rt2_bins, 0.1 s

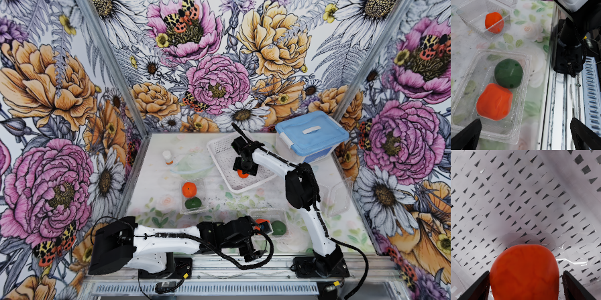R 432 -29 49, 24 2 -97, -27 -96 -8, 72. L 80 -55 130, 17 -77 -61, -98 -20 -1, 93. Camera -120 74 891, 64 0 -77, 0 -100 0

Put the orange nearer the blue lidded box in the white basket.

0 128 128 127 128 128 128 59 128 128 128 128 128 128 0
